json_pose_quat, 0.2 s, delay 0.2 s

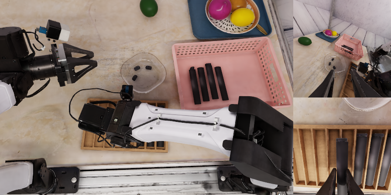R 153 66 45, 25 4 -97, -2 -100 -5, 20. L 301 157 191, 30 -93 -20, -87 -35 34, 33. Camera -5 16 710, 36 -2 -93, -1 -100 1
{"right": {"position": [0.153, 0.066, 0.045], "rotation": [0.023, -0.992, 0.013, -0.126], "gripper": 0.020}, "left": {"position": [0.301, 0.157, 0.191], "rotation": [0.457, 0.695, -0.341, 0.437], "gripper": 0.033}}

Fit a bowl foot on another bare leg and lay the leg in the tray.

{"right": {"position": [0.162, 0.055, 0.033], "rotation": [-0.008, -0.988, 0.018, -0.156], "gripper": 0.000}}
